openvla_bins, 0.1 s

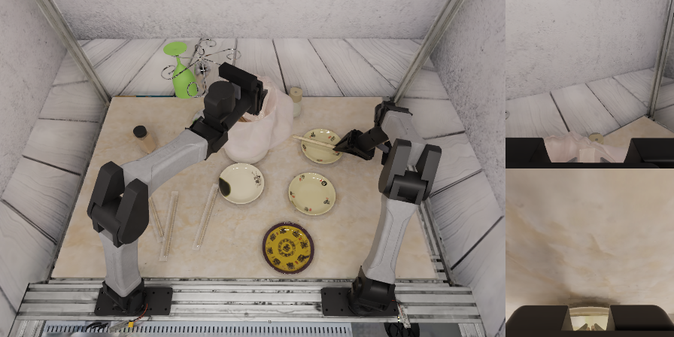R 294 -74 1011, -39 35 85, -34 81 -49, 6. L 24 -219 816, 55 -70 45, 83 48 -28, 25. Camera 866, 0 -51 -86

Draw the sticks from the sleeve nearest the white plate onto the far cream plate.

128 128 128 128 128 128 11 128 128 128 128 128 128 84
